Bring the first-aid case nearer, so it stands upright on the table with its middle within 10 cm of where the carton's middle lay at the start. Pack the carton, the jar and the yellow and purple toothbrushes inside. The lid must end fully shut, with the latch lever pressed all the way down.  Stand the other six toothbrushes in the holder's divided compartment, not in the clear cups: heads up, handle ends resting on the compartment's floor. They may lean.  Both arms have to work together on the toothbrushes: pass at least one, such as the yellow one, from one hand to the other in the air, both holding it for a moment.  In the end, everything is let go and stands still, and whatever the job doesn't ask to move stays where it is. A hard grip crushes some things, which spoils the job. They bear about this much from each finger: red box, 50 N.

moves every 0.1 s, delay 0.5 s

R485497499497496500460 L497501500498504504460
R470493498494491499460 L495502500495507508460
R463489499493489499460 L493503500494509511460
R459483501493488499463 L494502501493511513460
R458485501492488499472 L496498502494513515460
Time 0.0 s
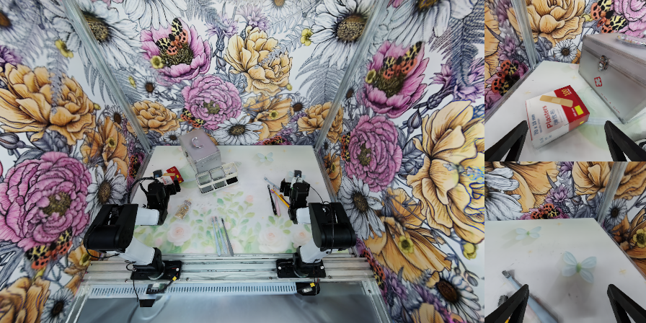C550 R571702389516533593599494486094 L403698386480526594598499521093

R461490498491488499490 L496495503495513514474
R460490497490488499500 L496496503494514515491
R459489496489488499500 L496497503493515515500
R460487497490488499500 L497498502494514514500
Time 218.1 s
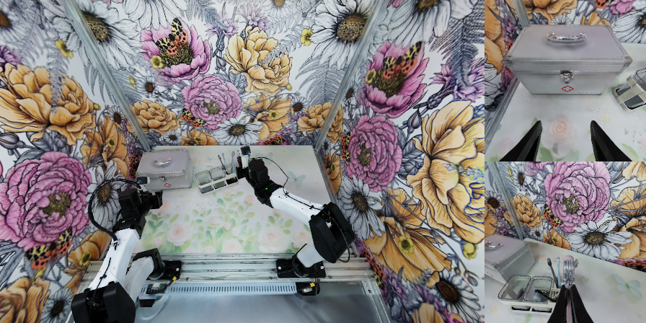C550 R497660392455517588589501545007 L399689361492551586600500509059

R496456514513501507495
R496457513513501507495
R497456513513501507495
R497456514512501507495
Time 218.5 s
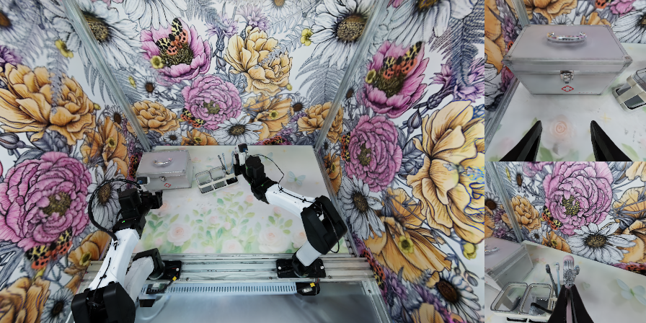C550 R495661396456516588589501545007 L399689361492551586600500509059

R498455512512501507495
R499455510512501507495
R500456507512501507495
R501457506512501507495
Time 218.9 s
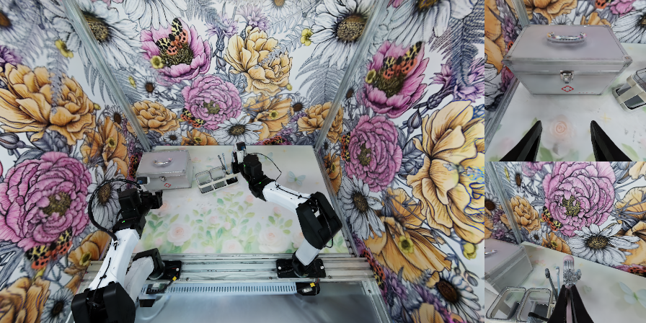C550 R493662399456516588589501545007 L399689361492550586600500509059

R501457506512501507495
R501456506512501507495
R501461505511501506495
R501472503508501504495
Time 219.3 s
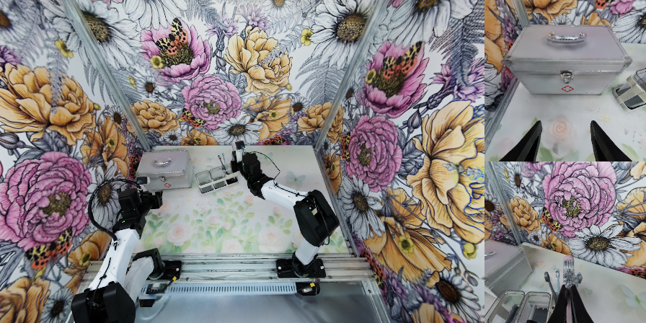C550 R492662401456515588589502545007 L399689361492550586600500509059

R501486501504501502495
R501495500
hold
hold
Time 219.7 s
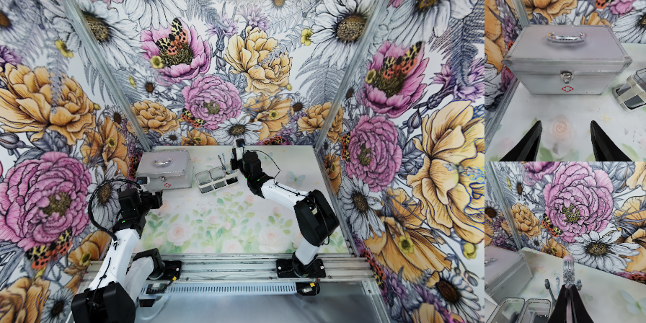C550 R491656402456509589590502544007 L399689361492550586600500509059

hold
R500513500
R500526500
R499540500
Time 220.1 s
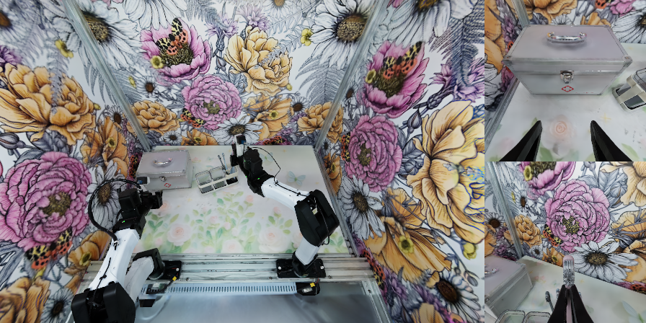C550 R491651403455503589590503544007 L399689361492550586600500509059

R499555501
R498559501497500498495
R499552500
R499546498
R499544498
R500543497
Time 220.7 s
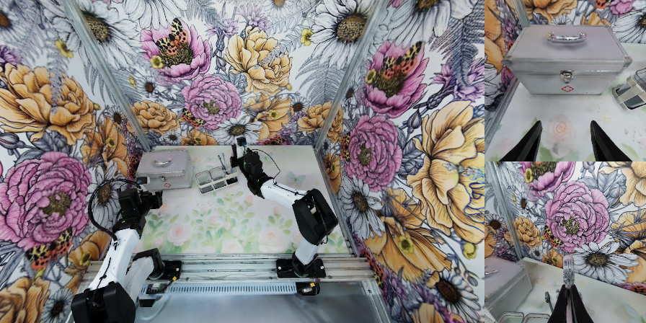C550 R491652403455500590590503544007 L399689361492550586600500509059

R501539498
R501533497
R501522497
R501521496
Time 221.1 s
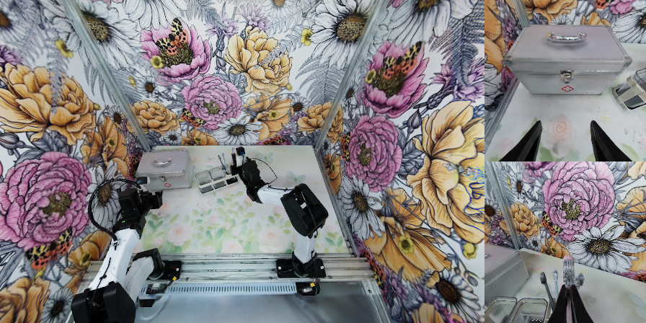C550 R491669403455504589590502544006 L399689361492550586600500509059

R502522496
R502525496
R502528496497501498495
R502526496497501498495
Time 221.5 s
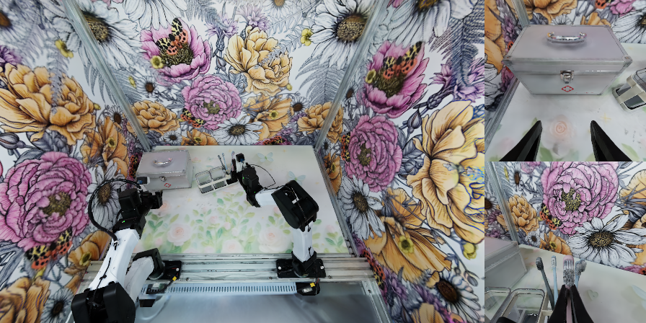C550 R490680404455503589590502544006 L399689361492550586600500509059

R503525496497500498495
R502526495497500498495
R502525495497500498495
R501522495497500498495
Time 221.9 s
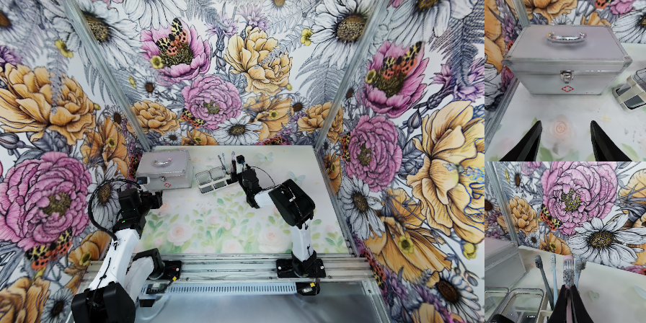C550 R490682404456501590590503544006 L399689361492550586600500509059

R502519495497500498495
R502517495497500498495
R502518495497500498495
R502519495496500497495
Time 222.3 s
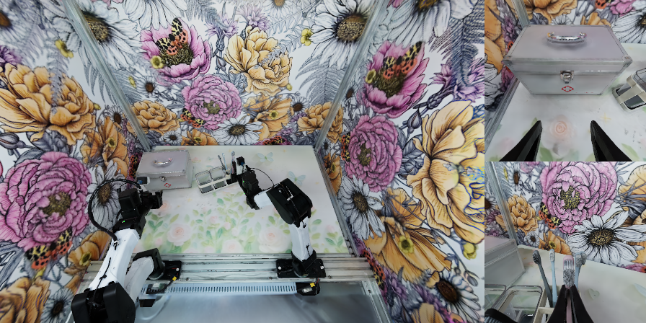C550 R490685404456500590590503544006 L399689361492550586600500509059

R502517496497500497495
R501510497
R500504498
R499501499
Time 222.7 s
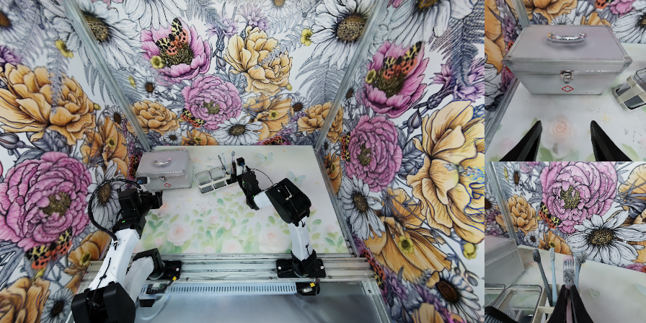C550 R490685404456499590590503544006 L399689361492550586600500509059

hold
hold
R499500500500500500514
R499500500500500501513
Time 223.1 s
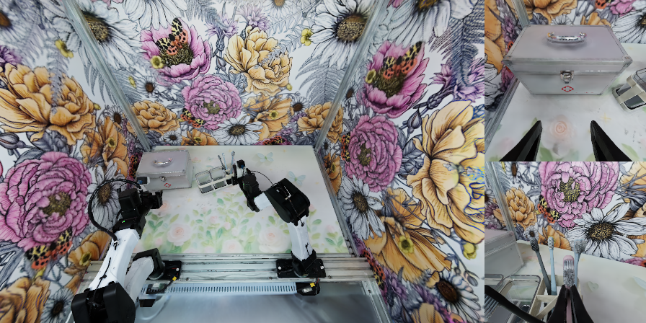C550 R491690403456503590590502544006 L399689361492550586600500509059

R499500500500500501510
hold
hold
hold
R506499489
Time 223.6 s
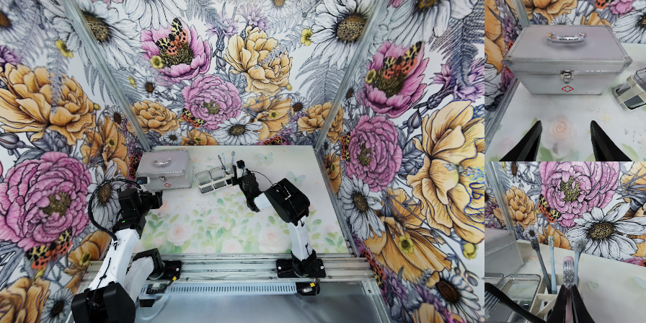C550 R491690403456503590590502544013 L399689361492550586600500509059

R512500477
R517499465
R519487460
R513474472505500504500
R514468473506501505500
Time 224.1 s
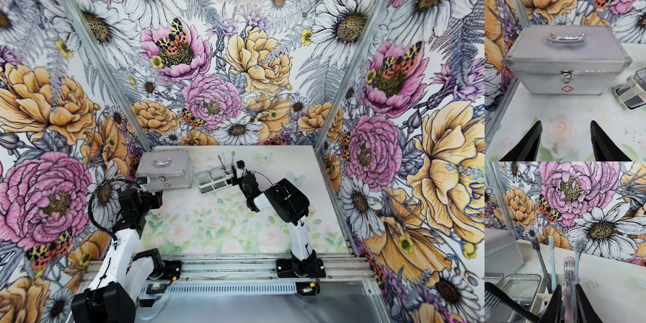C550 R491690403456503590590502544018 L399689361492550586600500509059

R514469474505501504500
R516472471503501503500
R510476482503501503500
R512471480502501502500
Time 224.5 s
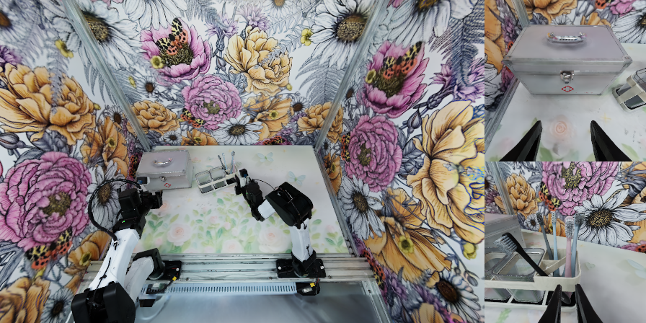C550 R496696392456509589590500544018 L399689361492550586600500509059

R515468474
R513474476
R508483487
R503503497497501498500
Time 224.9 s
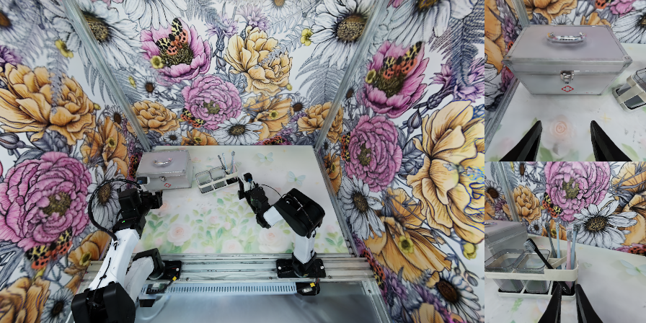C550 R500689383456505590590501544018 L399689361492550586600500509059

R502513500495500496500
R502509499497500497500
R502507499497500498500
R501504499
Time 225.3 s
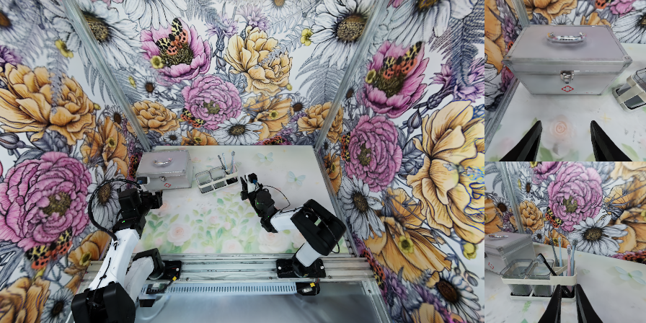C550 R503679377456500590590502544018 L399689361492550586600500509059

hold
R501498500
R501496500
R501495500
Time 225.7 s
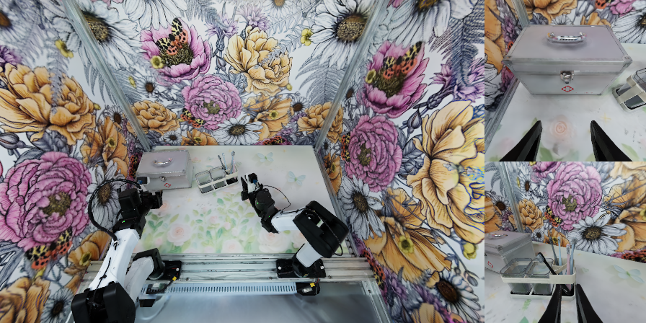C550 R504679376456502590590502544018 L399689361492550586600500509059

R500495500
R500496500
R500497500
R500498500
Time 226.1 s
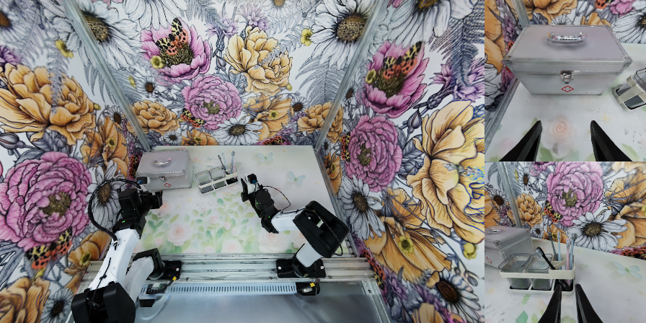C550 R504681376456505590590501544018 L399689361492550586600500509059

hold
hold
hold
hold
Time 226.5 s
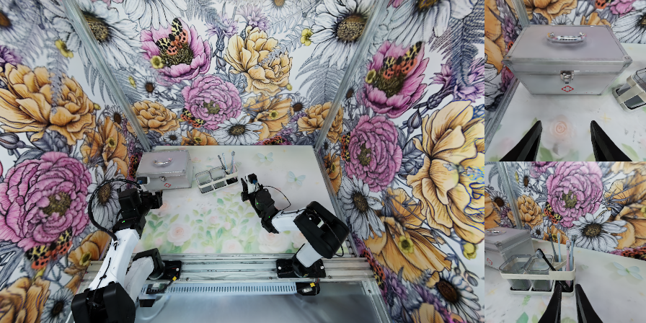C550 R504681376456504590590501544018 L399689361492550586600500509059

hold
hold
hold
hold
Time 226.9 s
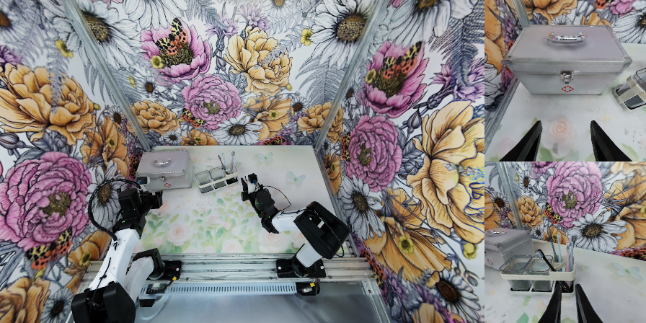C550 R504680376456504590590502544018 L399689361492550586600500509059

hold
hold
hold
hold
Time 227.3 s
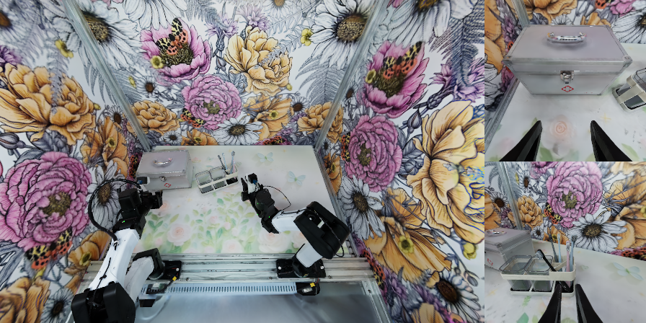C550 R504680376456504590590502544018 L399689361492550586600500509059

hold
hold
hold
hold
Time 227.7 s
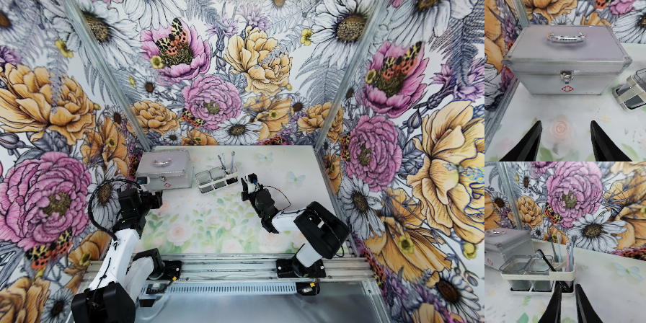C550 R504680376456504590590502544018 L399689361492550586600500509059

done
